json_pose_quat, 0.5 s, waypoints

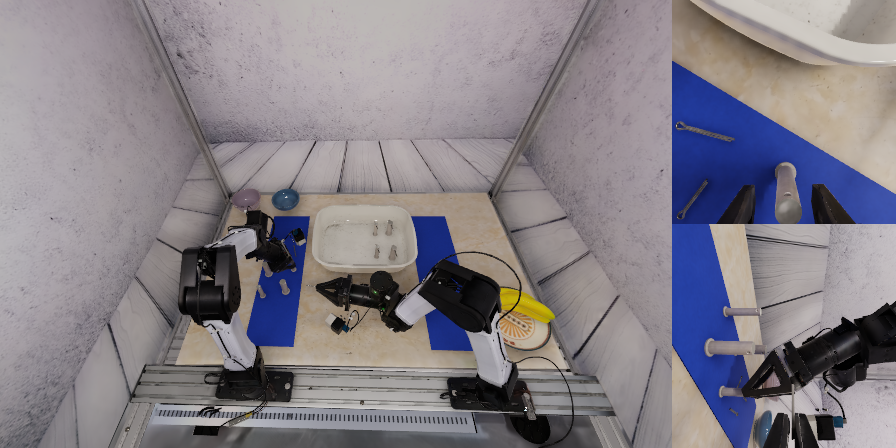R 233 137 124, 18 98 -2, 2 2 100, 2. L 368 259 58, 27 -42 -87, -85 -53 0, 33. Camera -157 50 862, 65 6 -76, 4 -100 -4
{"right": {"position": [0.233, 0.137, 0.124], "rotation": [0.059, 0.070, 0.712, 0.696], "gripper": 0.002}, "left": {"position": [0.368, 0.259, 0.058], "rotation": [0.124, 0.845, -0.469, 0.226], "gripper": 0.033}}

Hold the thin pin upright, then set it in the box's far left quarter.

{"right": {"gripper": 0.000}, "left": {"position": [0.366, 0.259, 0.057], "rotation": [0.127, 0.845, -0.470, 0.222], "gripper": 0.034}}
